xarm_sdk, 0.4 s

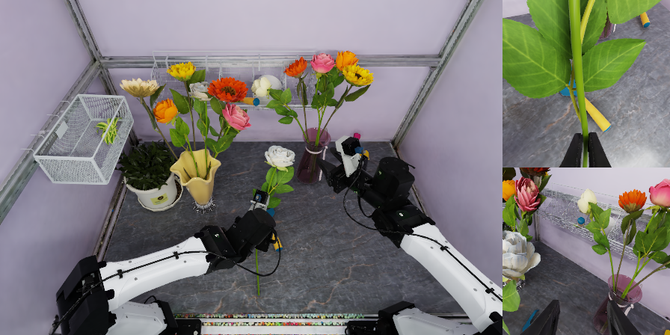R 361 -133 336, 82 56 -10, 57 -81 16, 48. L 248 36 176, 69 -33 -64, -39 -92 5, 4. Camera -139 64 889, 64 0 -77, 0 -100 0
right.set_servo_cartesian([361.2, -133.3, 336.2, 121.1, -79.0, 93.6])
right.set_gripper_position(458)
left.set_servo_cartesian([248.4, 36.3, 175.9, 175.5, -50.1, -19.7])
left.set_gripper_position(38)

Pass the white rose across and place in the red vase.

right.set_servo_cartesian([293.3, -94.9, 344.4, 99.9, -83.0, 126.2])
right.set_gripper_position(459)
left.set_servo_cartesian([249.1, 20.2, 245.5, 174.1, -66.9, -33.8])
left.set_gripper_position(0)
